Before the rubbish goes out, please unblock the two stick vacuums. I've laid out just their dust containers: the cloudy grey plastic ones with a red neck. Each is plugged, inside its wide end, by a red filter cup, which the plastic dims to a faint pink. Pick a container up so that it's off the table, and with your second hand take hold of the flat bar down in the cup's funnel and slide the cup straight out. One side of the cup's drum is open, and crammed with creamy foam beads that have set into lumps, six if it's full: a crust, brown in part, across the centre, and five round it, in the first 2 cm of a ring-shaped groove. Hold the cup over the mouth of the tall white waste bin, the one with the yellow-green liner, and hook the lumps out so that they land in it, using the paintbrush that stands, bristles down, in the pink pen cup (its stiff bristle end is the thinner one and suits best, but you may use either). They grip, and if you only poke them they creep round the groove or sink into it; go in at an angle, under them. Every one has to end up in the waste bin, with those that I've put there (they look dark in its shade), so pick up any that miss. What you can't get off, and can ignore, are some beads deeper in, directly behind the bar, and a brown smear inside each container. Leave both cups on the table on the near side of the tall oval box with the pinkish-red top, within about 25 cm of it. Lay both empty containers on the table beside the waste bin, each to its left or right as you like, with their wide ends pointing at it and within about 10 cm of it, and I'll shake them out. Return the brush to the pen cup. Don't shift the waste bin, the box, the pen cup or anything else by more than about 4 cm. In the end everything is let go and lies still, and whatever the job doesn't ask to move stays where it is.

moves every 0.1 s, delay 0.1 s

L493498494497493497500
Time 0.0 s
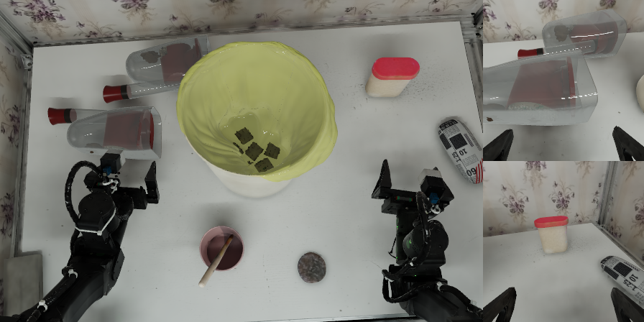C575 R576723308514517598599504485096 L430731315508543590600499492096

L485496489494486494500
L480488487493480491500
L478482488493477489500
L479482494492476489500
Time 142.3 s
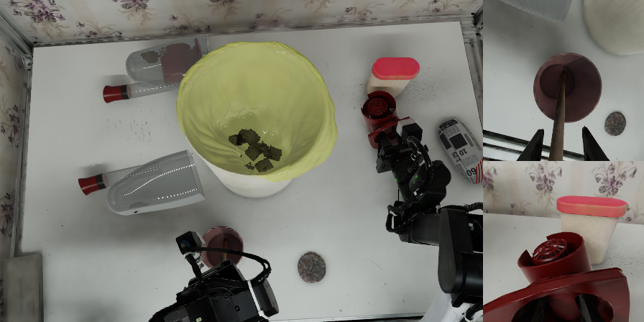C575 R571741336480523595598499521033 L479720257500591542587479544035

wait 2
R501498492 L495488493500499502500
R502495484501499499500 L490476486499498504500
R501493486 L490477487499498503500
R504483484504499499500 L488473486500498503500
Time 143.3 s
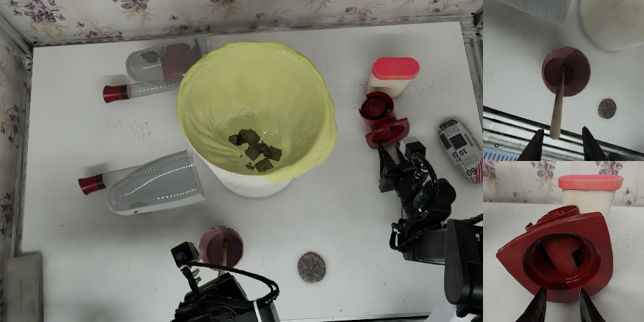C575 R572744324479529594598502521033 L480704251501591542587479544037

R502480503507499498500 L481477520506496489500
R501481503506500498500 L479485527508496488500
R502481503506500497500 L479495530508496489500
R502481503506500497500 L476500536508495489500
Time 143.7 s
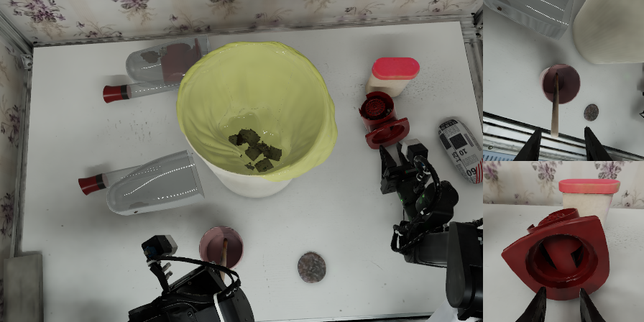C575 R572743324479528594598502522033 L472698257508588547581467548040

R502484503506500498500 L478500538509494488505
R501490502504500499500 L482502537509495487505
R501496501 L485505537508496487500
L495503527506499490500
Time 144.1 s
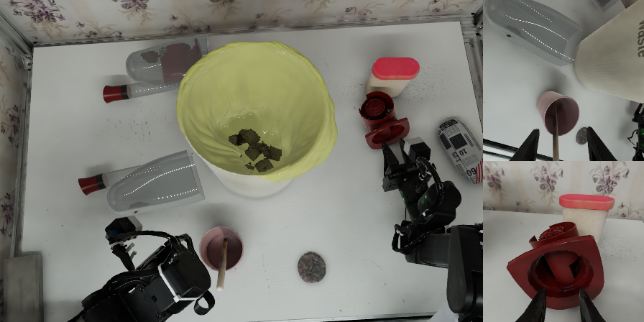C575 R573739325479523595598499522033 L460699269509583555571456555044

L497502528506500490500
L496503531506499489500
L488507537506496488500
L494504528506498490500
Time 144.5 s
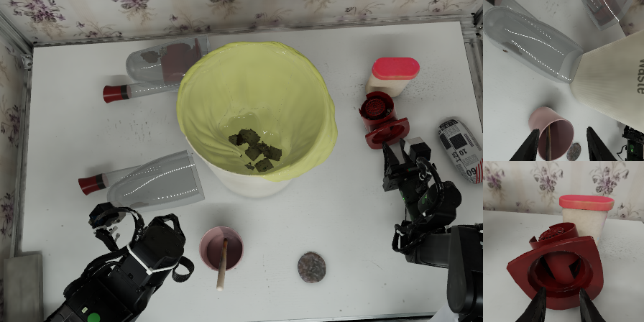C575 R573739325479523595598499522033 L454701278509580559563450559044

L498501530507500489500
L497500534507500488500
L490503541507497487500
L496503533505499490500
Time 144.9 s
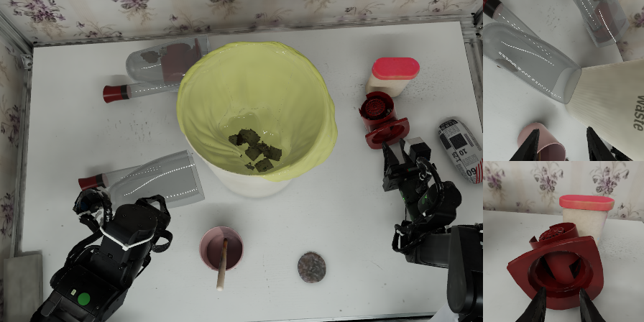C575 R573739325479523595598499522033 L448703287510577563554443562044

L500504533506501490506
L498502537507500490506
L491503544507498489500
L496501535507499491500
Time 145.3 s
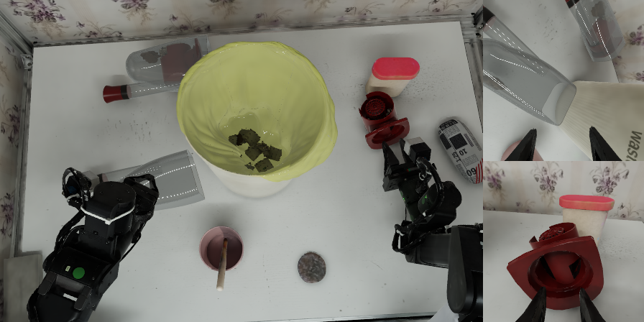C575 R573739325479523595598499522033 L443706297511575565545438564050

L498499536508500490500
L497496539510500489500
L491497546510498489500
L495496538509500491500
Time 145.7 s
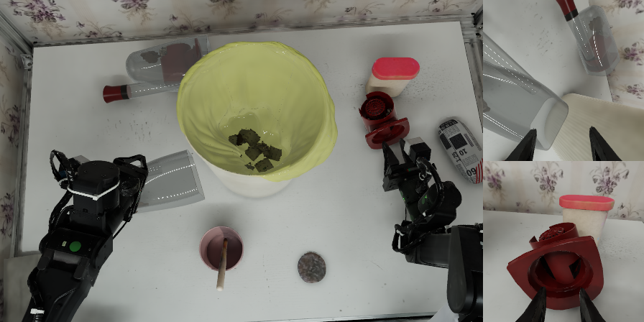C575 R573739325479523595598499522033 L437710309512573567535433566050

L498491539511501490500
L497486544514500489500
L493485552515498488500
L496485542513499490500
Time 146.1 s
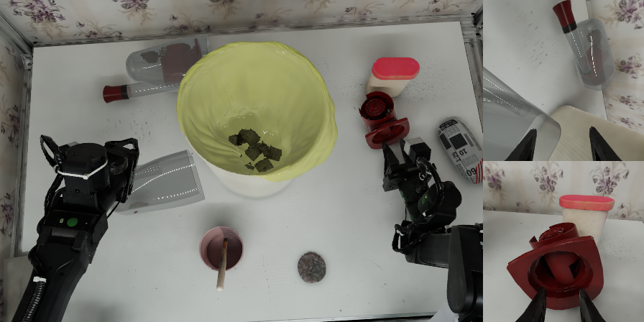C575 R573739325479523595598499522033 L433712317513570570529430565050

L497485542514499489506
L496484544515499488506
L492487552515498487500
L495488541513499490500
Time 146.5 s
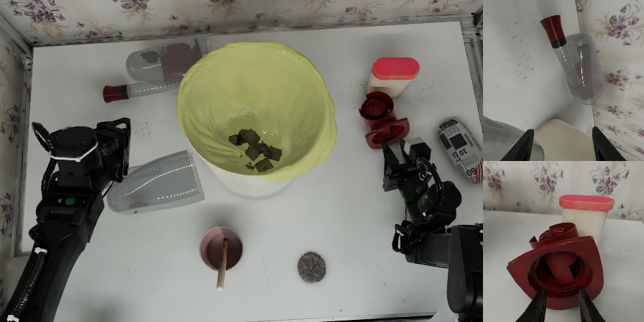C575 R573739325479523595598499522033 L429714328515565574521424562055

L494489540513500489500
L493490540514500487500
L488494547515498485500
L492493536513499488500
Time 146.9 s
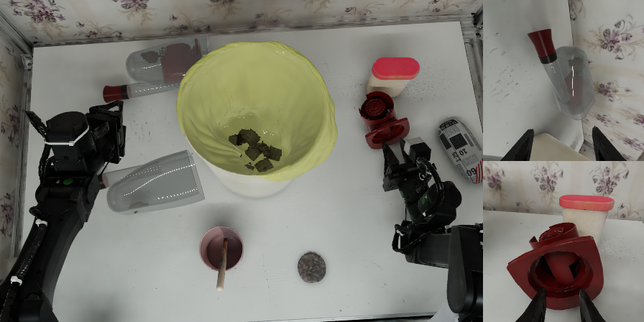C575 R573739325479523595598499522033 L425717339517560578511420559055

L490499523509500488500
L488501515506500487500
L483507512504499486500
L486509509503500488500
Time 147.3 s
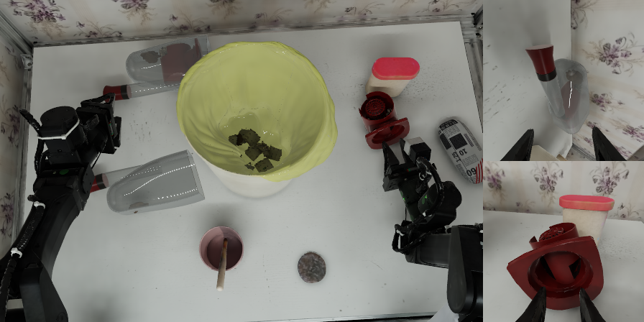C575 R573739325479523595598499522033 L419722344519557580501418558055

L494509511503501491500
L501506512504502493500
L503506513504502495500
L501503514504502496500
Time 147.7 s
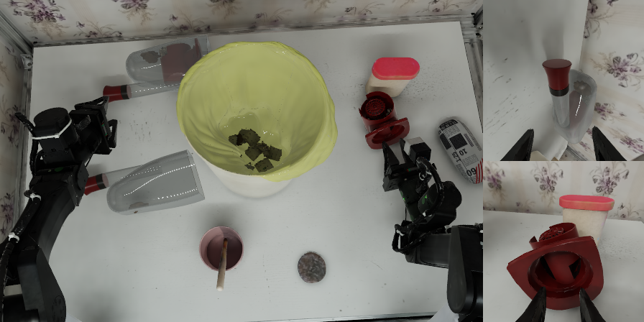C575 R573739325479523595598499522033 L416729345520559579493421561055

L500498514505502496500
L500496513506502497500
L500496512506501497500
L500498511505501497500
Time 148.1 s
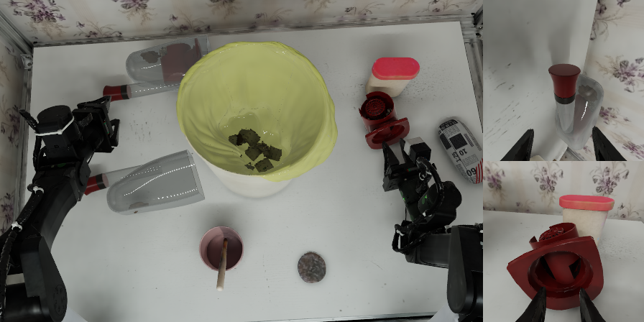C575 R573739325479523595598499522033 L415733347521559578492422562055

L499498512505501497500
L499496511505501497500
L499494509506501497500
L500492508506501498500
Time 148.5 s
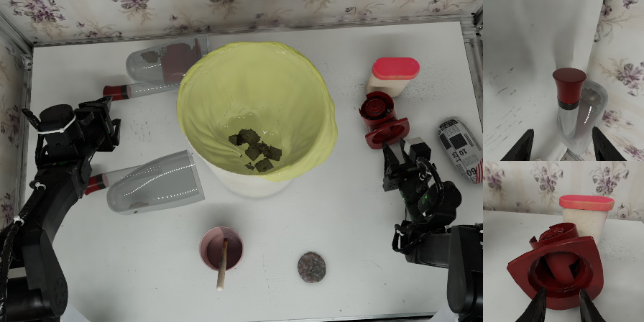C575 R573739325479523595598499522033 L415735348521560577491423563055

L500491508506502498500
L500492507506502498500
L500492507505502498500
L500493506505502498500
